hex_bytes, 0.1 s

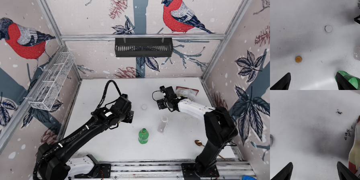R 211 797 551, -5 80 60, 95 -15 28, 81. L -65 696 398, 18 80 57, 97 -3 -26, 82. Camera 888, 0 77 64, 100 0 0

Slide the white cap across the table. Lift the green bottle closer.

82B76983E85279E7A527D7DB8A77CE7D378C84327C
